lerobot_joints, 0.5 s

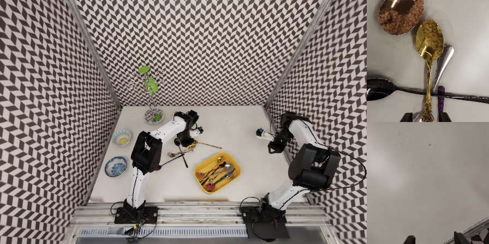R joints -20 98 79 -70 0 -70, 294 -409 116, 0 -1 -100, 77 -64 1, 34. L joints -35 122 103 -68 -1 27, 353 68 80, 5 -2 -100, -88 -48 -4, 22. Camera -120 73 871, 63 0 -78, 0 -100 -1
{"right_j1.pos": -19.7, "right_j2.pos": 97.8, "right_j3.pos": 79.2, "right_j4.pos": -70.3, "right_j5.pos": -0.4, "right_j6.pos": -70.1, "right_grip.pos": 36, "left_j1.pos": -34.7, "left_j2.pos": 121.9, "left_j3.pos": 103.1, "left_j4.pos": -67.6, "left_j5.pos": -0.9, "left_j6.pos": 27.2, "left_grip.pos": 23}

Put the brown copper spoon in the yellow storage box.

{"right_j1.pos": -19.7, "right_j2.pos": 97.8, "right_j3.pos": 79.2, "right_j4.pos": -70.3, "right_j5.pos": -0.4, "right_j6.pos": -70.1, "right_grip.pos": 37, "left_j1.pos": -34.6, "left_j2.pos": 122.2, "left_j3.pos": 101.3, "left_j4.pos": -67.4, "left_j5.pos": -1.8, "left_j6.pos": 28.1, "left_grip.pos": 24}
